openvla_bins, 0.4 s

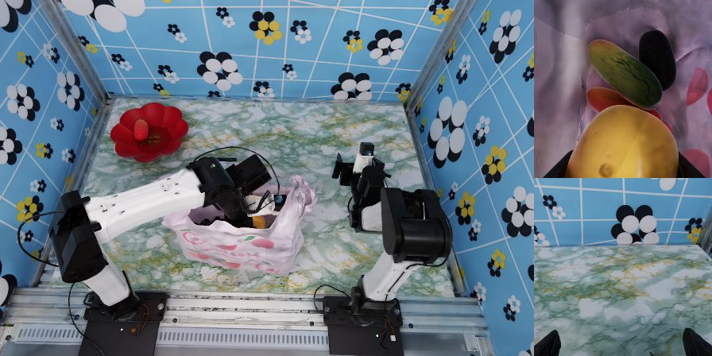R 266 -60 971, 4 -70 71, 100 5 -1, 92. L -49 113 811, 23 47 85, 12 85 -51, 71. Camera 900, 1 -52 -86

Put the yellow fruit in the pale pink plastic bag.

128 128 128 128 128 128 255 130 132 139 133 125 132 180
